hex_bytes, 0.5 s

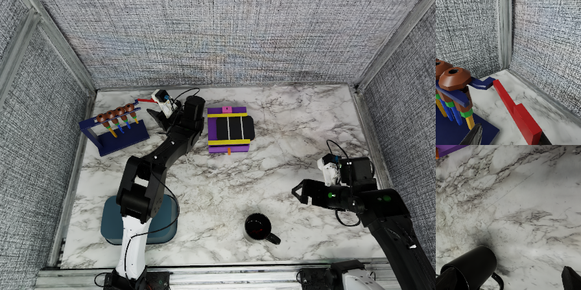R 266 759 207, -38 87 31, 91 42 -6, 93. L -229 768 525, -83 13 54, 55 2 84, 44. Camera 914, 0 90 44, 100 0 0

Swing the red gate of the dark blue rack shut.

8008008008008008000098097FD7FB8108027FB87D
